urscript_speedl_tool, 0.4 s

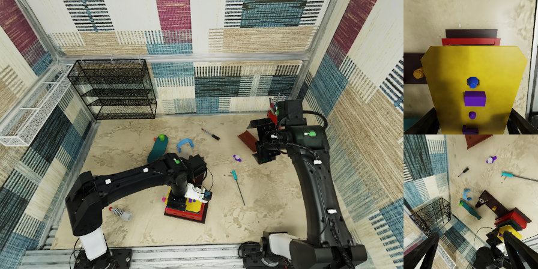R 166 551 419, -36 76 54, 19 62 -76, 90. L -89 769 307, 0 100 1, -21 1 -98, 80. Camera 881, -1 77 63, 100 2 0

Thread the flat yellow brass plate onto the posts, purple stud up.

speedl(in_tool([0.000, 0.000, 0.000, 0.00, 0.00, 0.00]), a=5) # right
rq_move(11) # right
speedl(in_tool([0.002, 0.000, 0.012, 0.00, 0.00, 0.00]), a=5) # left
rq_move(149) # left
